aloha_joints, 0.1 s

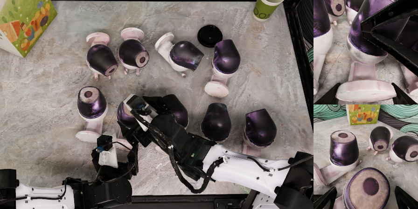R joints 56 86 33 26 11 1, 257 20 118, 66 62 -43, 71 -70 9, 93. L joints -79 91 16 33 -53 -50, 183 54 45, 87 -29 -40, -21 -95 24, 78. Camera -1 -21 828, 37 -3 -93, -1 -100 2
[-1.375, 1.588, 0.281, 0.582, -0.927, -0.881, 0.83, 0.980, 1.508, 0.581, 0.459, 0.196, 0.019, 0.99]

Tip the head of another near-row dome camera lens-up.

[-1.373, 1.586, 0.272, 0.592, -0.934, -0.930, 1.00, 0.973, 1.329, 0.648, 0.139, 0.174, 0.079, 1.00]
